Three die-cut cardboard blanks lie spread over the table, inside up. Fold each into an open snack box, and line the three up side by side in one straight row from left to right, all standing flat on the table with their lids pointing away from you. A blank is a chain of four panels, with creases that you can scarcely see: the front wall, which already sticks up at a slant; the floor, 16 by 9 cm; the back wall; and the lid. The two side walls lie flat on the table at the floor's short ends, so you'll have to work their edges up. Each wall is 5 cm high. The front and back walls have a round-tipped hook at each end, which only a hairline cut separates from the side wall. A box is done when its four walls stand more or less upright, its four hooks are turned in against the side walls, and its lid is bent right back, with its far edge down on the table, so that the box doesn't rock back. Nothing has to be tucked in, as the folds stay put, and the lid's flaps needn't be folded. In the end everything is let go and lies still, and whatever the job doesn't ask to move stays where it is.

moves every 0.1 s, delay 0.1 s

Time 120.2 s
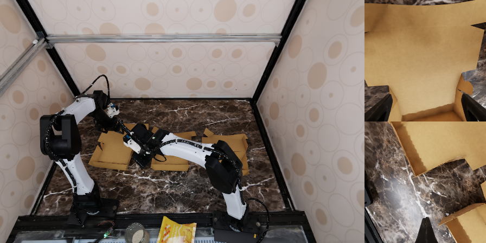C551 R451697346457589513550511586000 L410704391518598501597482487093

R446513505513494503500 L455516524501492505500
R471509509509498502500 L473505520504497504500
R490503513506502501500 L486495515505500504500
R492500514505503502500 L491492513506501503500
R493500513505503502500 L491492513506501503500
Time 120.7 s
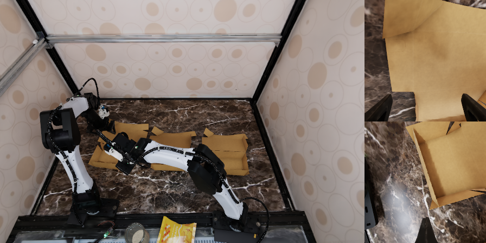C551 R436701343453587516540504592000 L398711394516599498599484498093

R493500513504503502500 L491493512505501503500
R494501511503502501500 L492493511505501503500
R496503508 L494495508503500502500
R499505505 L497498503
R502504502 L498499500
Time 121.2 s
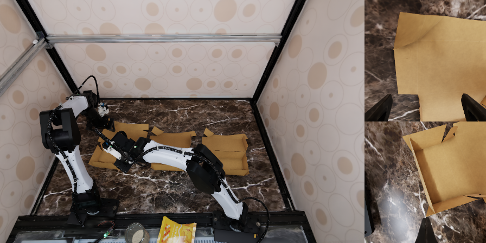C551 R433701346451585521542502591000 L396709398514599502599486495093

R501502500
hold
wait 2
L488493492495502505500
L477485485491505510500
L479504486491505509500
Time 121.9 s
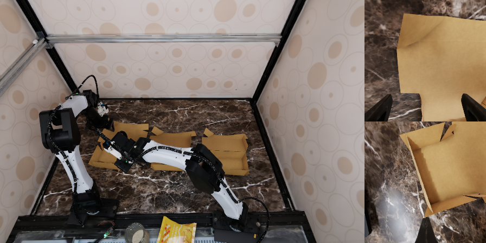C551 R433701346452585521542501591000 L395707398511599501599489494093

L487529485492504506500
L497545485492502502500
L500548489493501501500
L500535497
L501524500
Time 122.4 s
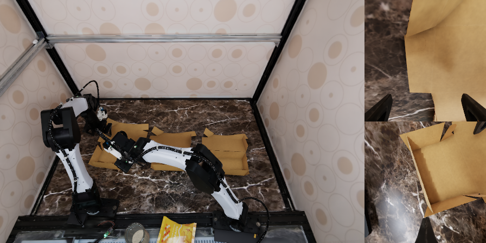C551 R433701346452585521542501591000 L391715394505600494600494492093

L502518499
L504518498
L504517496
L504517495
L503514494
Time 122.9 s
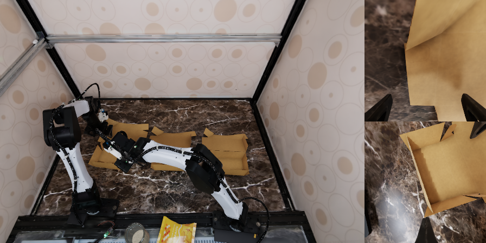C551 R433701346452585521542501591000 L390719395504600496600495492093

L504512494
L507511492497500499490
L511511490497500500490
L512511490497500500490
L511509492498500501495
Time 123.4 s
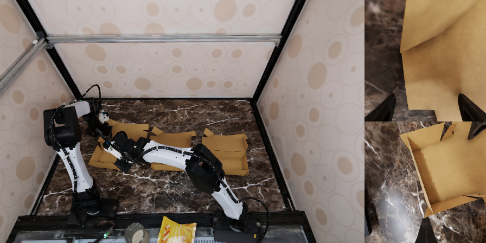C551 R433701346452585521542501591000 L391721395504600495600496491082

L507507494499499502494
L507508494
L507507494499499501495
L506507494499499502500
L504508493498499502495
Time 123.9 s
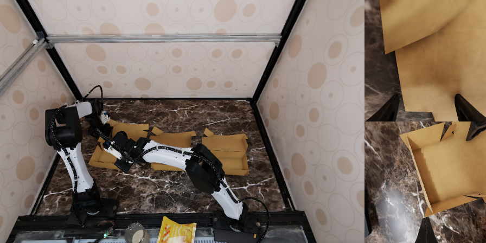C551 R433701346452585521542501591000 L392722395501600495600498491073

L503508493498499503500
L501508493498500504500
L499508494499499506500
L499508493499499510494
L499508492500499514494
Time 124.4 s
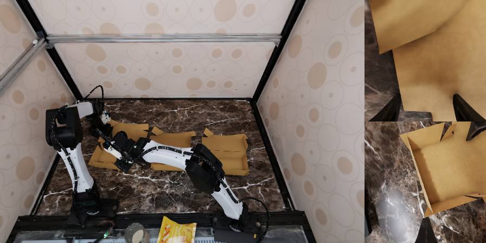C551 R433701346452585521542501591000 L392721395499600496600500491068

L498506492500499521493
L498505492501498525495
L499506492501498527492
L499506492501497526494
L499507492500497522493
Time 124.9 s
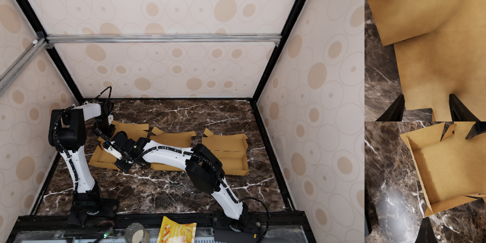C551 R434701346452585521542501591000 L392719395473596499596527489058

L500508492500497519500
L499499494499497508519
L499489495498497500521
L499493497496497486519
L502498497495499477508
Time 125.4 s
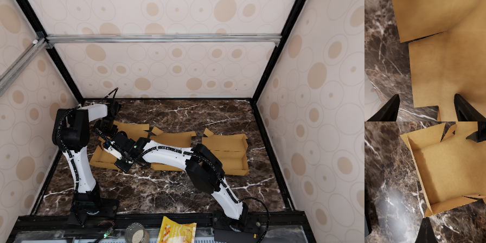C551 R434701346452585521542501591000 L392717395458591500591541491075

L501503497495499472500
L503508494494500470500
L510508494495502477500
L514508494496504485500
L513508494496504491500
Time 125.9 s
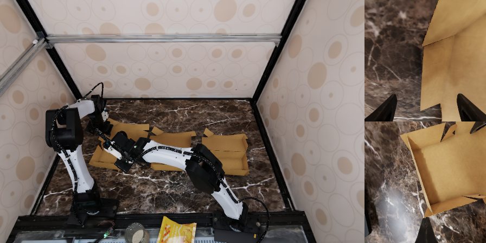C551 R434701346452585521542501591000 L389716396485599498599515495080

L511507494496503495500
L508506494496502497500
L506506494496501498500
L505505495497501498500
L503503497
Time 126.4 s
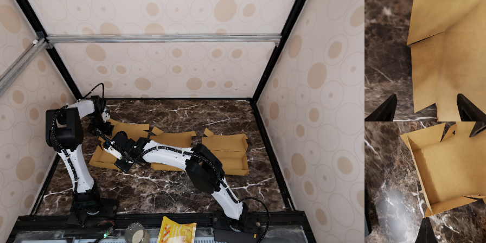C551 R434701346452585521542501591000 L391717395490599496599509492080

L502501499
hold
hold
hold
hold
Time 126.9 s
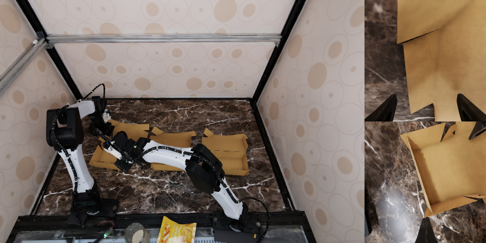C551 R434701346452585521542501591000 L392718394491600495599508491080

hold
R520508512498504493500 L499500504506500492486
R539515523496508486500 L499500507512500483486
R530514525496508487500 L499501513518499479476
R512509522498505491500 L496496518524497478483
R485505517500502496500 L500490527530499484472
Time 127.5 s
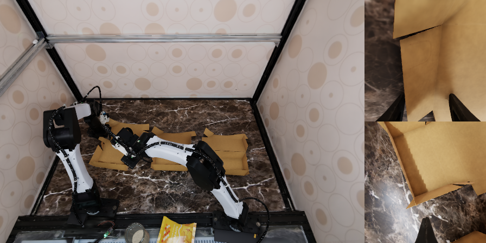C551 R442704353462590521548500587000 L391721393506600500600494494055

R470505514 L505492529531501489481
R466507515 L507493529527503493485
R469512513 L510494529523504495494
R477519508499499497500 L502496526518503497480
R482523505498499497500 L495497521514503499483
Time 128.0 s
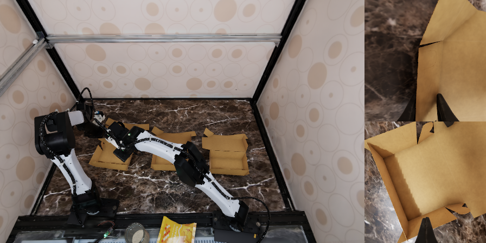C551 R430707362462590522550499587000 L391721397516596523599485494024

R488529502498499497500 L498492517511501502478
R488532501 L501488516510500505487
R489531501 L503487515510499510500
R487528502 L507486513510498511500
R489521501 L510486511509497509500
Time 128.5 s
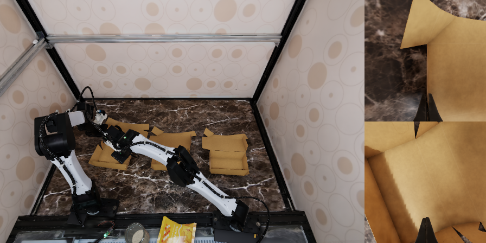C551 R426719364465592520550499587000 L394719398518595526598485489001

R492515500 L511486509508495505500
R492509500502499502500 L509488507507493503499
R492509500502499503500 L507488506507493502499
R493510499 L504488507507494501499
R493511498 L502488507507495500499
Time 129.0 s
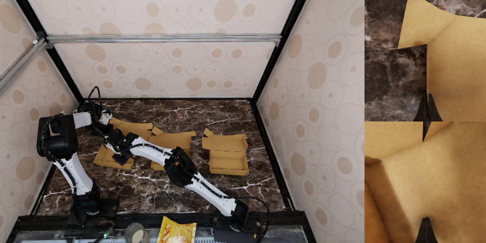C551 R425725364466592520550499587000 L399719399511595528599492490001

R493513499 L502484507503495499499
R493514499 L502480507500495499499
R493514498 L501476506494495500499
R494514499 L501475504490495500499
R493514499 L501478500487495500499
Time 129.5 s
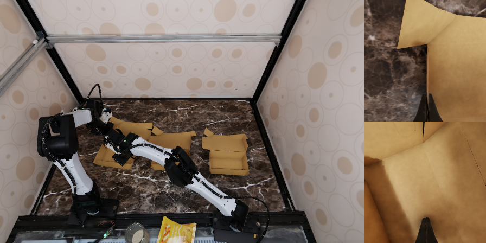C551 R425725364465591521550499587000 L399716399509597522599493490001

R494514498 L500480496486495500499
R494515498 L499482491487495500499
R495515497 L499484487487494501499
R495515497 L499489485488495502499
R495515497 L498492485488495502499
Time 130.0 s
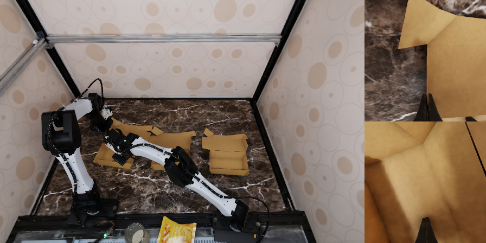C551 R425724365465591522550499587000 L399711395507600502599493491001

R495516497 L499495487489495501499
R495516497 L499497489489495501499
R495516497 L499498491492495501499
R495516497 L500498492495495501499
R495516497 L500497493497495501499
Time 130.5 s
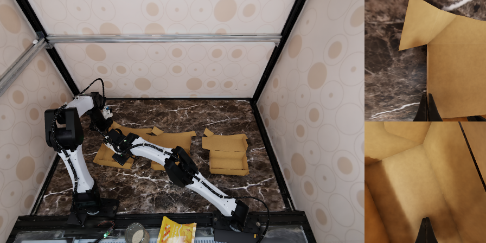C551 R424724365465591522550499587000 L399711393506599491600493493001

R495516497 L500497493497496501499
R495506497 L501497494498496500517
R496497497 L501496494498496500517
R502478494 L501484495498497500525
R508458490 L500473499500499500513
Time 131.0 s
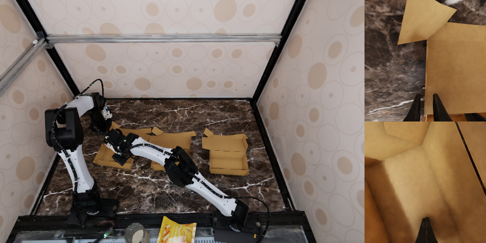C551 R424724365465591521550499587000 L399711391506599488600494497020

R516438486 L499459502502500500518
R520416483 L499452502503501500512
R520405484502499504500 L500463499502501500506
R520409483502499504500 L500475497
R519431484 L504477474510502500508
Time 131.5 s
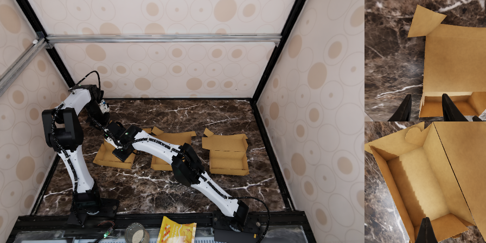C551 R431705361465591521550499587000 L399699393506599488600494499041

R518447484 L507471455519503501508
R532463484499502499514 L512458436530503501512
R549471483499505499513 L513448438540503502509
R565471482499508500523 L513453446541503502507
R564466489502510505513 L511461451537502501500
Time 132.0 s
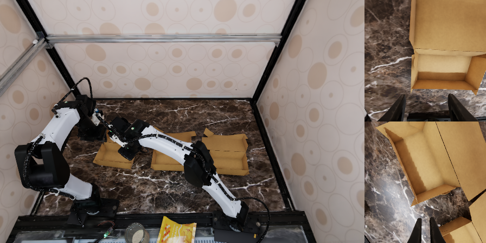C551 R446694353473595517550499586016 L403687366504599511600496496057

R568467496503513506520 L507478476524502501500
R573473496503515505513 L503491496513501500500
R576477493502515504520 L500500509504501500500
R578479491502515503513 L499504511
R575480491502514502515 L499500510504501501500
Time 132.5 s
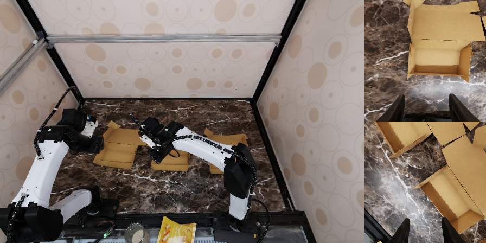C551 R479688347476595519563500577048 L406680354504595532600498495059

R572483490502513501508 L499497509506502501500
R568487489501512500500 L499497508506501501500
R566491487500510498500 L499497507505501501500
R543493491500506498500 L500498505503502501500
R522495493 L500499503
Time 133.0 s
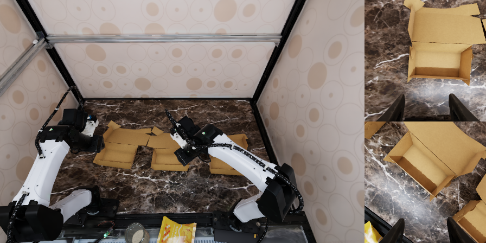C551 R507683344480595525577500564059 L406680356503593536600498495059

R506498496
R503499496
R502499497
R502499497
R502498498
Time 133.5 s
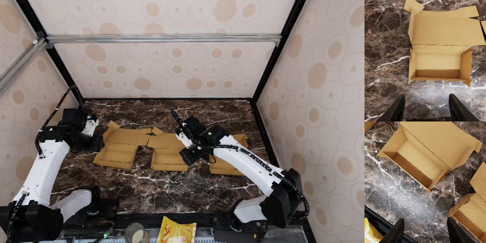C551 R510682344481595524577499563059 L406679357503593537600499493059

R501498498
R501498499
R500498499
hold
hold
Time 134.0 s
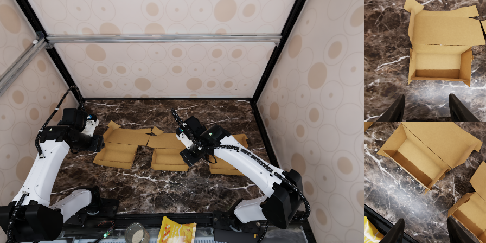C551 R511682343481595524577499564059 L406680357503593537600499493059

hold
hold
R479506504500497502488 L495509525493500499492
R459512507501494503488 L490516550486500499492
R437520512502492504480 L486522580480501499487
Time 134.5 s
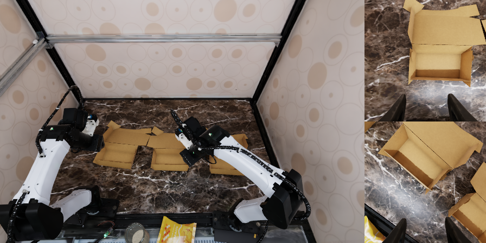C551 R509683343481595524575499566051 L405681359504594533600499493053

R425522519503492505486 L483524598480502498491
R414518525505492508480 L484519595484503498492
R408516528507492510487 L485512585486503498500
R404514528507491511481 L492505547490502498500
R403514526507490510487 L497502513492501498500
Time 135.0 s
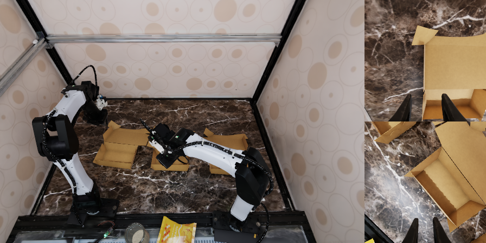C551 R481694346476595520563499578018 L398692398505600507600495492039

R408509525506491510485 L501498487493501498500
R413505522506490509492 L501495488495500498500
R422515519505490508500 L500495493497500498500
R427528516505490507500 L499495497
R452527510503493504500 L500496500
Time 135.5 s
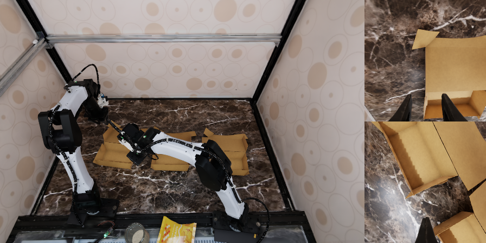C551 R447700353465591523553499585000 L398693398507600499599493492039

R473519506501496503500 L500498501
R487504505501498504500
R488495507501499505500
R489495506501500505500
R490496506501500504500
